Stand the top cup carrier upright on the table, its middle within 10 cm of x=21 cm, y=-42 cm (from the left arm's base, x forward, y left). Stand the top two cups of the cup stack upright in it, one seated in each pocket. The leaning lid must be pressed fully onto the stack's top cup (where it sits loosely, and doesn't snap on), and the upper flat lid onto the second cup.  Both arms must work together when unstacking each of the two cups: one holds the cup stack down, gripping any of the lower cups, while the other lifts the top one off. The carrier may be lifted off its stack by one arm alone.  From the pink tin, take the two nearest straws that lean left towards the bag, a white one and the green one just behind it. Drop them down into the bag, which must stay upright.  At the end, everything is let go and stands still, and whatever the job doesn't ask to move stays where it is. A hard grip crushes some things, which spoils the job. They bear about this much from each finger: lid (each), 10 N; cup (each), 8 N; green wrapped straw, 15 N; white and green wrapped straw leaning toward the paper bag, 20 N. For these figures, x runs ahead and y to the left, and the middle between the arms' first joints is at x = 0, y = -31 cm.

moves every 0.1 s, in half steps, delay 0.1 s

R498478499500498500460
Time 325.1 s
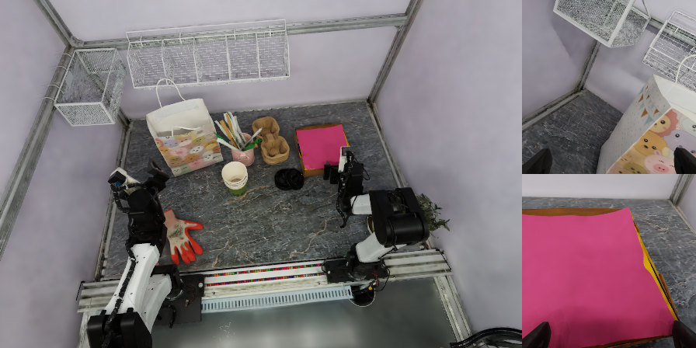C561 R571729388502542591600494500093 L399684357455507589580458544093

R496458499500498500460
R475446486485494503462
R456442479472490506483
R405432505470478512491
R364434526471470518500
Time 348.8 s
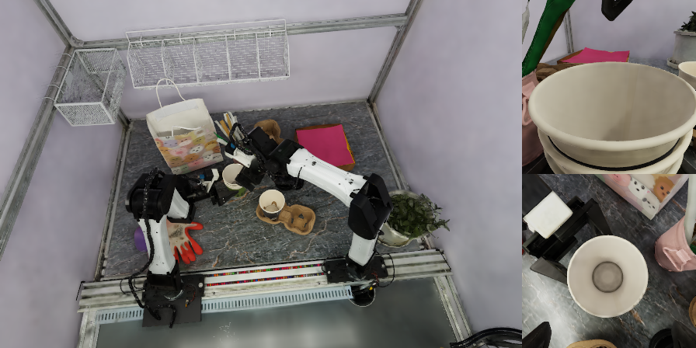C561 R482702362449582524544501590092 L471725366593504536536499407077

R488498503499496504500
R489498501
R493498502
hold
hold
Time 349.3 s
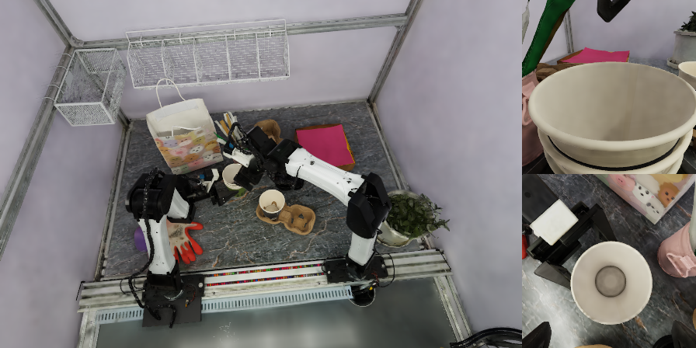C561 R481702362447582523542502591092 L471725366593504536536499407077

hold
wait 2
R499526502500500497500
R497550500496500495500
R480552510500500500500
R469550517502502501500
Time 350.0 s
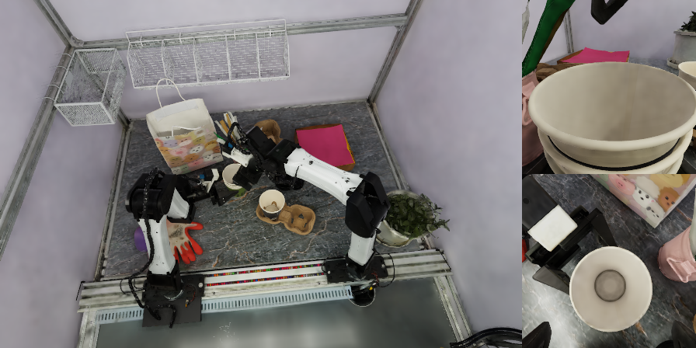C561 R479704363446581523542502591092 L471725366593504536536499407077

R462544516502502501500
R462540516498502499500
R467522513
R471504511
R488496506
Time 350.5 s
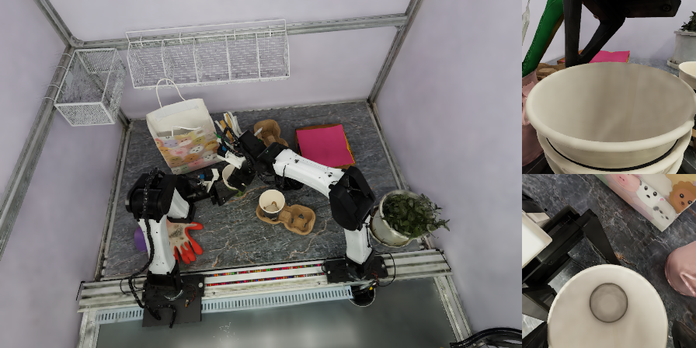C561 R473712367447582522541502591092 L471725366593504536536499407077

R496498502
hold
R502504497
R502504497
R502504497
R502502497
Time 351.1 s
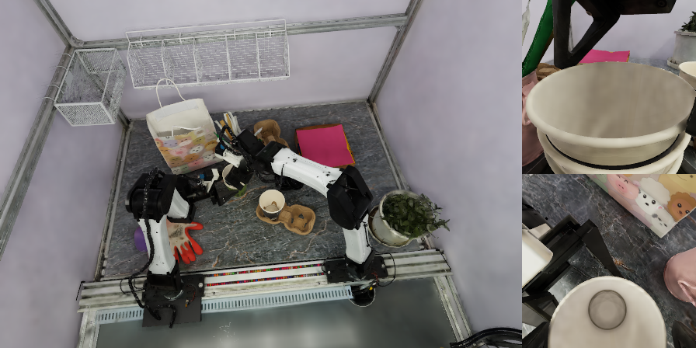C561 R472712367446581522541502591092 L471725367593504536536499407077

R502504497
R501502498
R503502500
hold
hold
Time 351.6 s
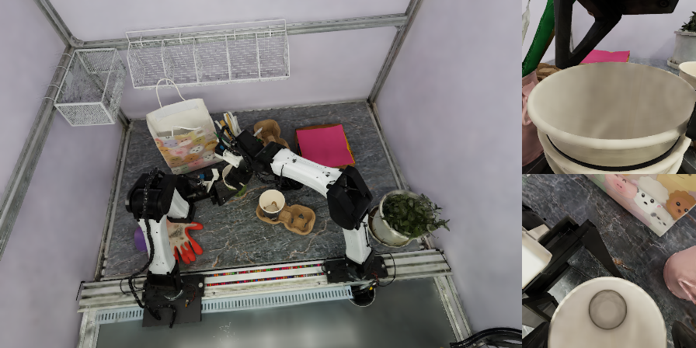C561 R472712367447581523543502590092 L471725367593504536536499407077

hold
R501506496
R501510493
R501510493
R502510494
R501508496502500501494
R502506497502500501494
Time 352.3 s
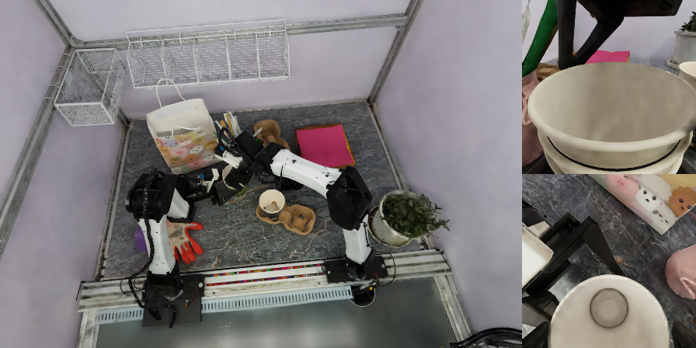C561 R472712367447582523543502590091 L471725367593504536536499407077

R501504498
R502502497
R502502497
R502502497
R502502497
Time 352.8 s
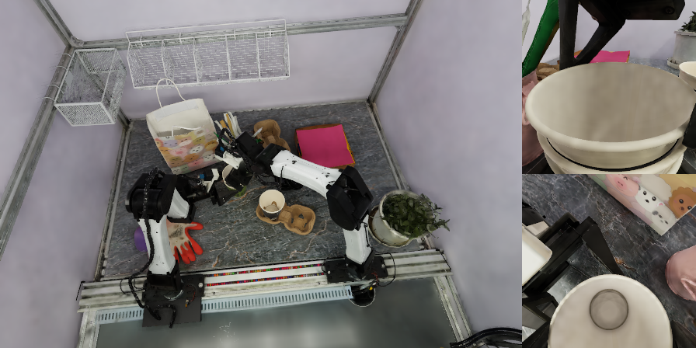C561 R472713367447581524543502590088 L471725367593504536536499407077

R502502497
R502502497
R502502497
R502502497
R502502497
R502502497
R502502497
R502502497
R502502497
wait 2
R501482498
R501460498
R512446491495500494500
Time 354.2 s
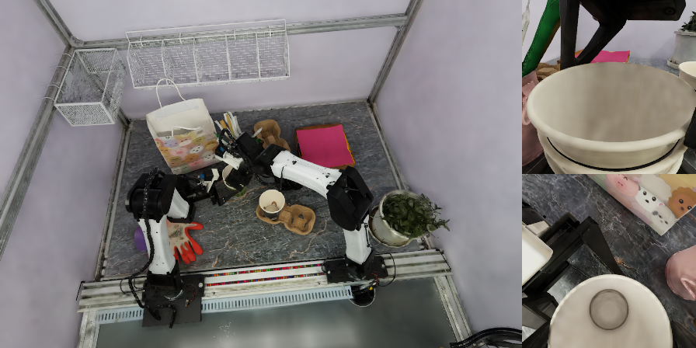C561 R472713366447581524543501590088 L471725366593504536536499407077

R518436486489500489500
R517406488490500490500 L499498504
R516388489492500491500 L499498504
R514376495496504495500 L499498504
R513378500500506497500 L499498504
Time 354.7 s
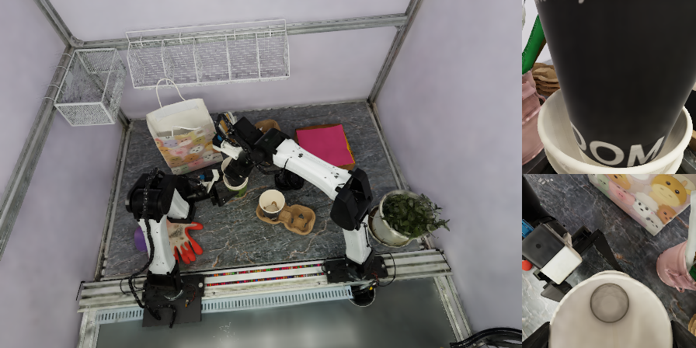C561 R474694365450584522543503590088 L471725366594504535535499406077

R542394492503514492500 L499498504
R566404483506518489500 L499498504
R611438462505522484500
R639446448509524485500
R661460435513526490500 L500498503502500501516
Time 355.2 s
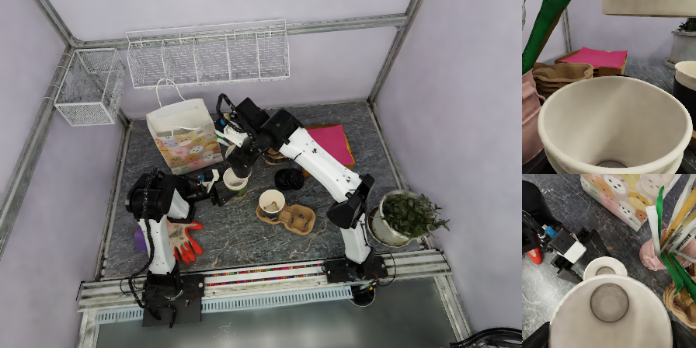C561 R483677361457586526550499587088 L471725366594504535535499406077

R660466437518526496500 L500498503502500501516
R642502443518526503500 L485486493502500501509
R622528453517524508500 L471472482
R591552464514522518500 L450464466503506500500
R565554475512518527500 L438460452501514498500
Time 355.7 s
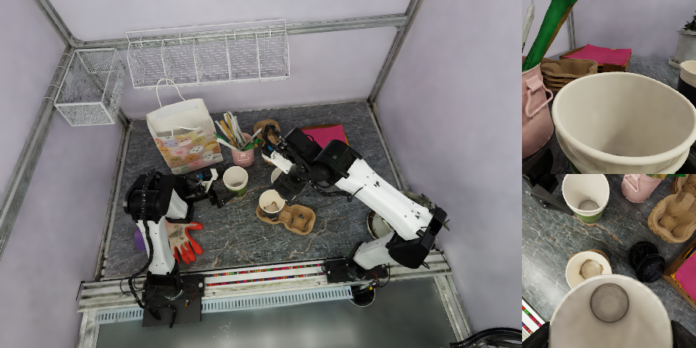C561 R517680342468589533560491580088 L468725366592505538538497408092

R538566487513516538500 L434466449501514498500
R522574494513516545500 L435472450500514497500
R504578501514514541500 L452478460501510498500
R491568508513512535500 L468482473504508498500
R478546521512506527500 L488488476501508498500
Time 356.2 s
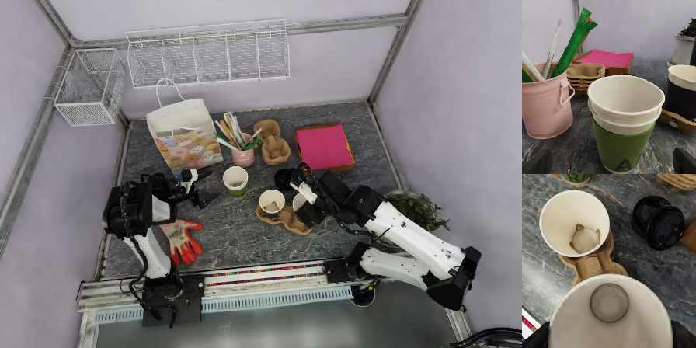C561 R532704332463585537568497573088 L454719363592505539539498408092

R475534526511504521500 L499492479501510498500
R474520528509502517500 L503492480504508498500
R477516523509502515500 L503490482504508498500
R478510521509502515500 L502490484504508498500
R481506521509502512500 L502490484504508498500
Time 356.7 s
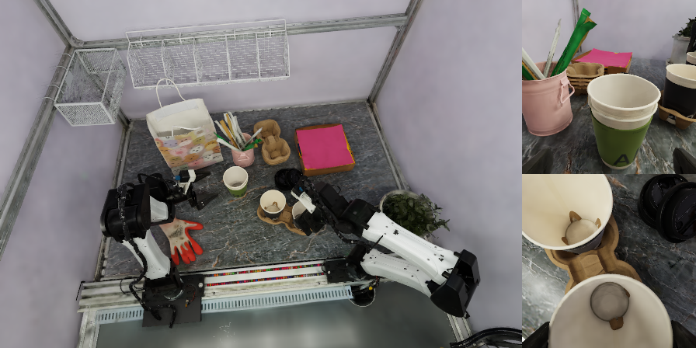C561 R532718331461584538569500572088 L453719362592505538539498408092

R484498518509502512500 L503492487504506498500
R490500513504500508500 L500492490
R493500509 L501494496
R494500508 L500494500
R495500506 L499496502
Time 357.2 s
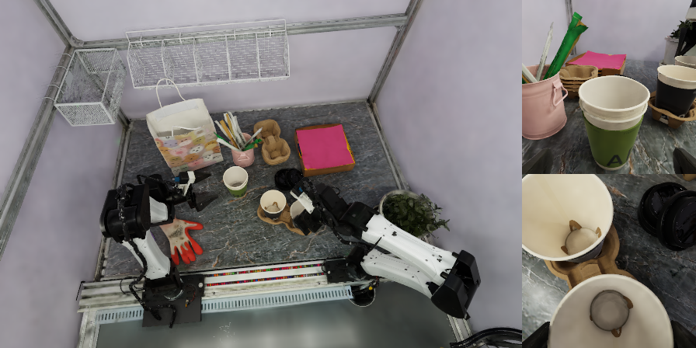C561 R531718333458581541569500572088 L453718360593504536536499407092

R495498506
R494492508
R495492509
R494492508
R494492508
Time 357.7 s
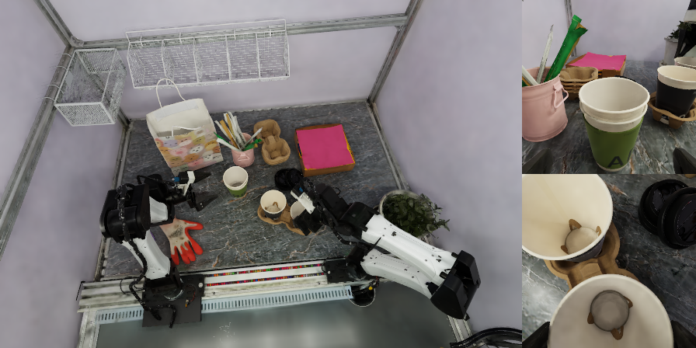C561 R531719333458581540570501572088 L453717360593503536536500407092

R492490507
R492490507
R494490505
R494490505
R496492505
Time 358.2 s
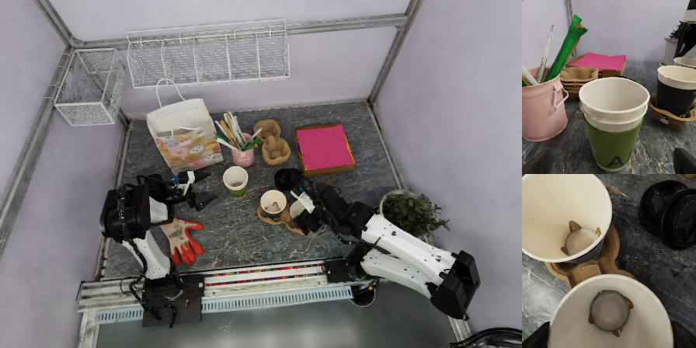C561 R531719333457581540570501572088 L453717360593503536536500407092

R496492505
R498494503
R498494503
R499494502
R499494502
R499496502
